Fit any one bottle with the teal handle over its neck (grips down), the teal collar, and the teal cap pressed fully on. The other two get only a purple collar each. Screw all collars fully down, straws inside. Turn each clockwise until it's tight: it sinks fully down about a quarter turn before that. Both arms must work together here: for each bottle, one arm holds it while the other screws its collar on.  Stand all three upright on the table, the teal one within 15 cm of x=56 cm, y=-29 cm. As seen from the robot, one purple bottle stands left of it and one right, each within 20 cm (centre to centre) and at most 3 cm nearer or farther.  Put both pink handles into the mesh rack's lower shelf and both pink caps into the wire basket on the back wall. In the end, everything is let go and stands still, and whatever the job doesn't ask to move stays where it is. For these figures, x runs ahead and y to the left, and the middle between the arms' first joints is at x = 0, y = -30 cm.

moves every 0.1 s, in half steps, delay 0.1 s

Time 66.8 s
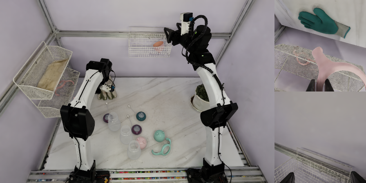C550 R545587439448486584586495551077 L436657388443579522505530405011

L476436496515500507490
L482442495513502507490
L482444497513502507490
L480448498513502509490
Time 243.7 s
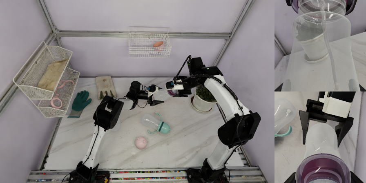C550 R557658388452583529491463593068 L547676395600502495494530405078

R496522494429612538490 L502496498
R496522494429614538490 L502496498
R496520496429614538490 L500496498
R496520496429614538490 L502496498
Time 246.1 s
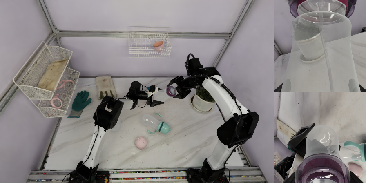C550 R552658388452583529551553432068 L547677394600503492491526404078

R503504490488512503490 L502492504508498497490
R503502492492510503490 L502492504508498497490
R502500496496508502490 L502492504508498497490
R504498500500506500521 L500492504508498497490
R504496500504504500521 L500492504508498497490
R504498498502502500518 L500494502
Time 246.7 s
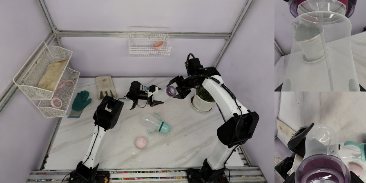C550 R552658387452583528549552430078 L547674395600501494495535407078

R504492504512494497500 L493530489473508508490
R505488508516490495500 L487550487459510513490
R505488508517488493500 L489550485459510513490
R505488508517488493500 L491548485461510513490
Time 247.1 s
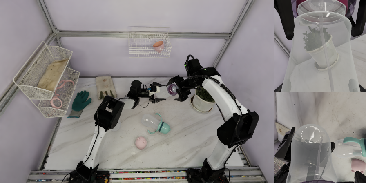C550 R552659387452584526545549425087 L549670396600497497498546411078

R505488508517488493500 L491544489465508513490
R505486508518488495500 L494534496471504510490
R503484508516490495500 L494526500479500508490
R502484506514492497500 L494518504487498507490
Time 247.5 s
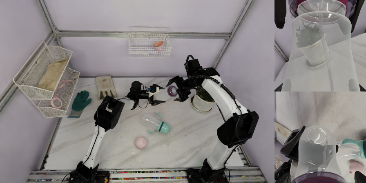C550 R552659387453584527548550428087 L548674393600500493493535407078

R500484504510496499500 L496510504494498504490
R500488504506498500500 L498502504
R498494502 L500496502
L500492502
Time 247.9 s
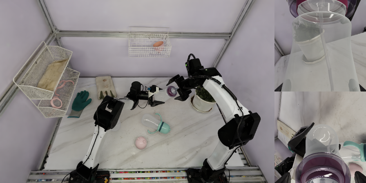C550 R553657387453583530551553432087 L548677394600502493493528404078

L500492502
L500492502
L500492502
L500492502
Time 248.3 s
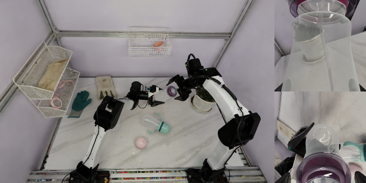C550 R553657387453583530551553432087 L548677394600502493493529405078

L500492502
L500494502
R500506500 L500496502
R500506500
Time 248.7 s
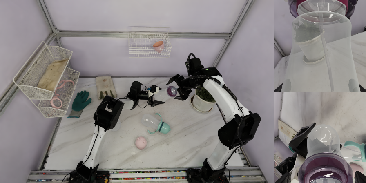C550 R552656388453583531551554433087 L548676394600502493493530405078

R500506500
R502506500
R500506500
R500506500
R502504500
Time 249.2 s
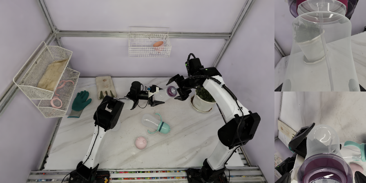C550 R552657388453583530550553432087 L548676394600502493493530405078

hold
hold
hold
R500500500523462486500
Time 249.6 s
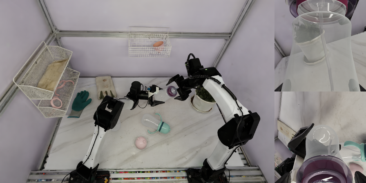C550 R552657388453583530550553432087 L548676394600502493493531405078

R500500500544424472500
R502502500546436470500
R502502502540462475500
R500504502536490479500
